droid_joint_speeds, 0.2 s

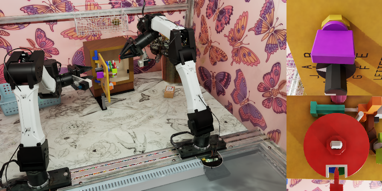R joints 9 126 129 -81 -57 104, 420 -94 265, -2 86 -51, -100 -3 -2, 13. L joints -14 108 52 55 58 92, 403 62 210, 32 -95 1, 1 0 -100, 42. Camera -685 148 715, 82 -26 -51, -30 -95 0

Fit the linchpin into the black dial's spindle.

[0.04, -0.07, -0.19, 0.23, 0.01, 0.11, 1.00, 0.00, 0.00, 0.00, 0.00, 0.00, 0.00, 0.55]
